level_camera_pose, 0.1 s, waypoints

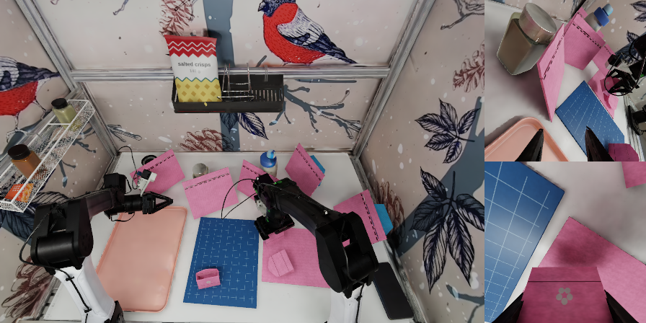R 90 805 395, 0 100 0, 90 0 44, 70. L -282 763 502, 91 31 28, 42 -67 -62, 43. Camera 875, -1 74 67, 100 2 0
R523701349500600500590500544070 L430691376591531528542433438043

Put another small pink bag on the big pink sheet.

R530704350499600501596501528069 L430691376591532528542433438042
